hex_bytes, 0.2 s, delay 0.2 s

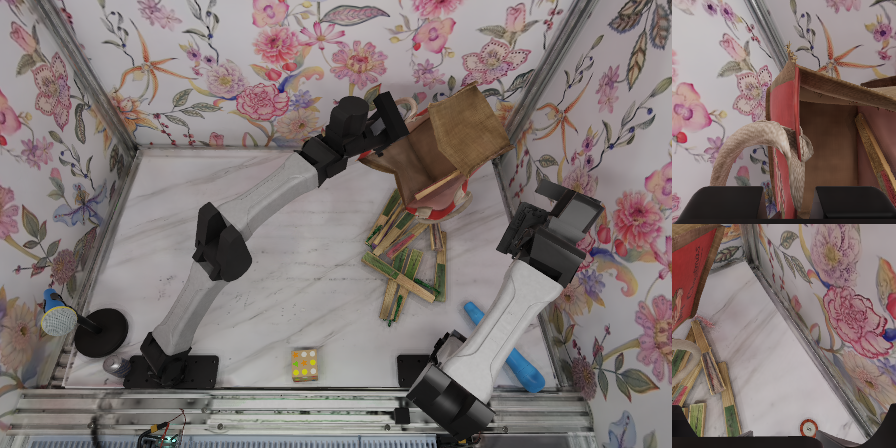R 381 676 372, 35 70 62, 87 0 -49, 53. L 158 640 669, 82 14 55, 44 46 -77, 6. Camera 932, 2 84 54, 100 -2 0

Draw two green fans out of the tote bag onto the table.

80080080080080080047488188084377685EA57FFF
